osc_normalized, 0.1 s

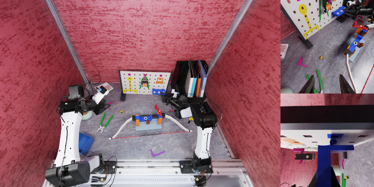R 497 -129 134, 67 74 2, 2 1 -100, 14. L 290 255 295, 55 -54 -64, -71 -70 -1, 44. Camera -111 64 879, 63 -2 -77, -1 -100 2

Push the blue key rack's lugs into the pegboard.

[0.003, -0.001, 0.000, 0.000, 0.000, 0.000, 1.00, 0.000, 0.000, 0.000, 0.000, 0.000, 0.000, 0.10]
